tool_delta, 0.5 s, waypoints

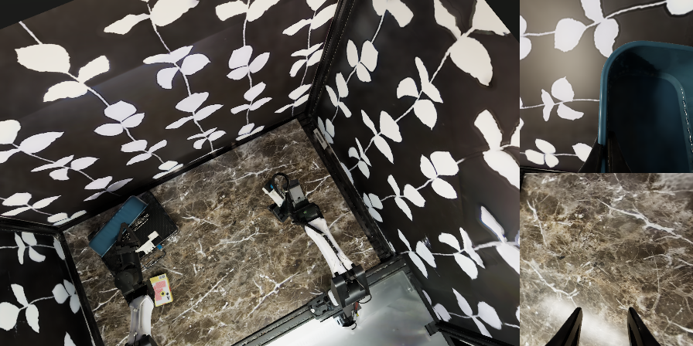R 63 1281 210, -50 83 23, 66 19 73, 41. L -457 1190 117, -23 -12 97, -17 98 8, 7. Camera 1415, 1 97 25, 100 -1 0

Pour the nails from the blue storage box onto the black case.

R500500500500500500501 L499479486513494509493
